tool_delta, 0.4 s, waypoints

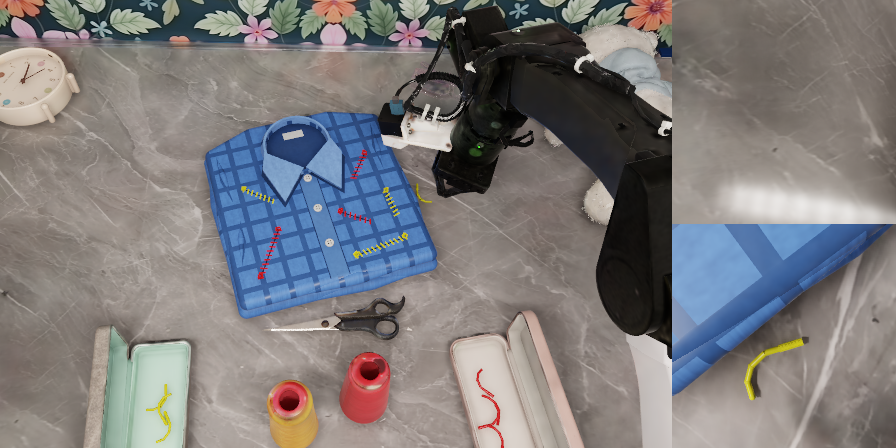R 153 657 469, -16 98 10, 35 -3 94, 22. L -336 567 158, -6 92 38, 99 1 15, 14. Camera 702, 1 85 52, 100 -1 0

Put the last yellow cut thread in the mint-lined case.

R510495496504506500501 L500500500500500500499
